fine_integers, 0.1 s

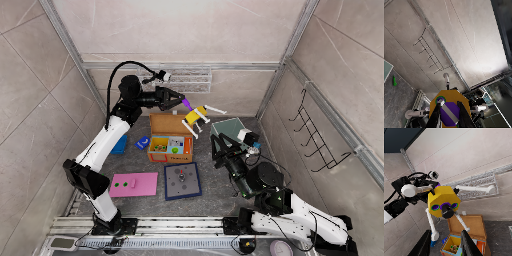R 186 -141 479, 88 44 16, 46 -79 -40, 36. L 350 -13 511, 0 -100 4, -48 4 87, 19. Camera -131 -48 905, 65 -1 -76, 0 -100 1
18569,-14126,47909,-16952,-330,-18129,3638,35008,-1258,51062,14917,-3879,4007,1851

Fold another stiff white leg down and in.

17259,-12538,48881,-17506,-5823,-20413,4136,35008,-1258,51062,14917,-3879,4007,0
